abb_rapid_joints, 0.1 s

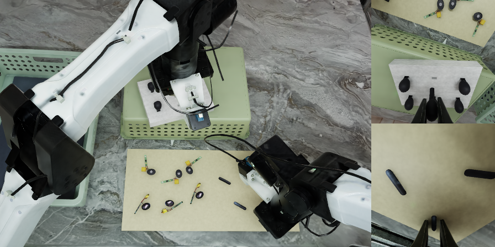R joints 35 73 30 -47 1 0, 131 -211 16, -1 0 -100, 58 -81 0, 16. L joints -43 140 149 -94 0 119, 346 -20 150, 6 -4 -100, -29 95 -6, 14. Camera 4 9 712, 43 -6 -90, -3 -100 6
T_ROB_R: MoveAbsJ [35.5,73.1,30.2,-47.4,0.8,0.0], vmax, fine, tool0;
T_ROB_R: g_MoveTo 16.2;
T_ROB_L: MoveAbsJ [-43.2,140.5,149.4,-94.4,-0.2,119.4], vmax, fine, tool0;
T_ROB_L: g_MoveTo 13.6;

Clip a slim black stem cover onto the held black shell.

T_ROB_R: MoveAbsJ [35.2,73.7,29.8,-46.1,0.4,-0.4], vmax, fine, tool0;
T_ROB_R: g_MoveTo 1.8;
T_ROB_L: g_MoveTo 0.0;
